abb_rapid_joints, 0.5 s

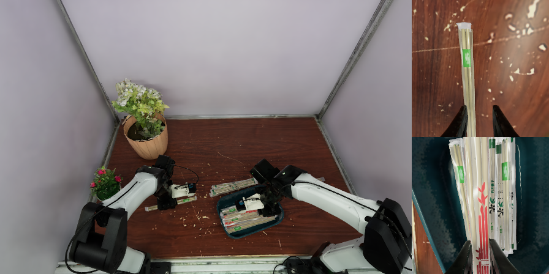R joints 39 83 58 -56 -7 -61, 190 -120 89, -3 17 -99, 98 18 0, 18. L joints -15 85 50 -50 8 62, 237 213 56, 3 -16 -99, -98 -21 1, 28. Camera -102 75 896, 62 0 -78, -2 -100 -1
T_ROB_R: MoveAbsJ [38.9,83.5,57.6,-55.9,-7.4,-61.0], vmax, fine, tool0;
T_ROB_R: g_MoveTo 17.8;
T_ROB_L: MoveAbsJ [-14.8,84.5,50.3,-50.2,8.0,62.0], vmax, fine, tool0;
T_ROB_L: g_MoveTo 27.7;

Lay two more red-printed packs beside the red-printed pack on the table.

T_ROB_R: MoveAbsJ [22.1,81.9,60.8,-63.7,-8.5,-77.7], vmax, fine, tool0;
T_ROB_R: g_MoveTo 0.0;
T_ROB_L: MoveAbsJ [-16.3,84.0,52.6,-53.2,7.9,60.5], vmax, fine, tool0;
T_ROB_L: g_MoveTo 27.5;
